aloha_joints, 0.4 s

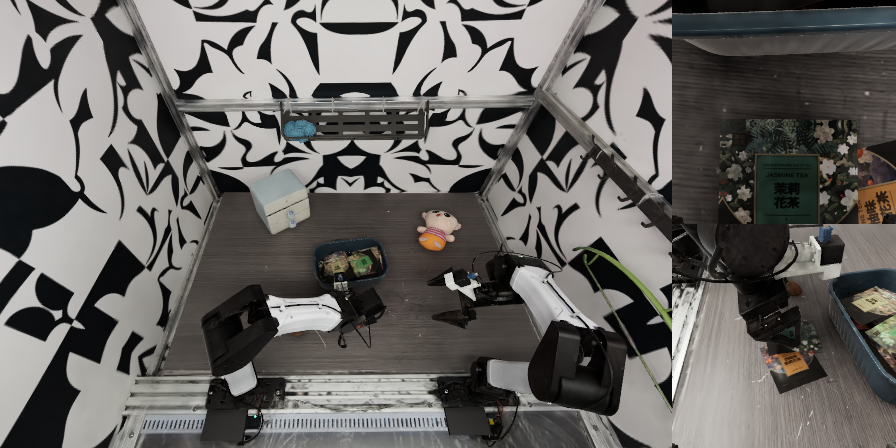R joints -13 75 48 -81 -66 -110, 183 -189 185, 7 91 -40, 100 -8 0, 87. L joints -63 98 55 -34 -25 -65, 211 50 41, 46 3 -89, 9 -100 1, 86. Camera -124 71 883, 63 -1 -78, -1 -100 0
[-1.097, 1.709, 0.959, -0.598, -0.431, -1.142, 0.98, -0.225, 1.306, 0.840, -1.419, -1.143, -1.918, 0.99]

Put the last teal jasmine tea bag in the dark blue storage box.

[-1.095, 1.746, 0.942, -0.546, -0.426, -1.141, 1.00, -0.225, 1.306, 0.840, -1.419, -1.143, -1.918, 1.00]
